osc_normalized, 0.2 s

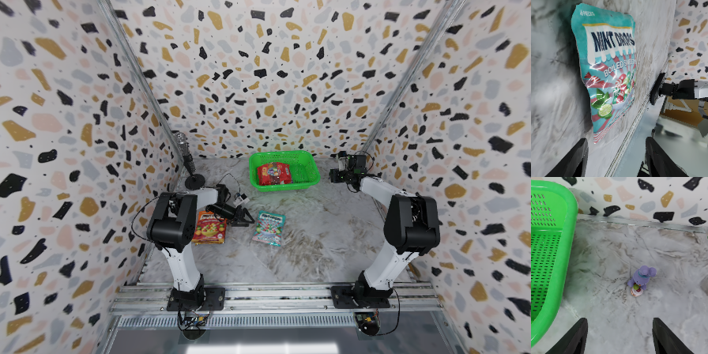R 517 -323 132, 74 1 -67, 8 -99 6, 56. L 275 121 69, -21 -82 -53, -13 -51 85, 53. Camera -57 64 791, 64 -2 -77, -1 -100 2

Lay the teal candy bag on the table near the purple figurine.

[0.034, -0.027, -0.018, 0.034, 0.038, -0.060, -0.19, 0.000, 0.001, -0.003, -0.002, 0.004, 0.006, -0.13]
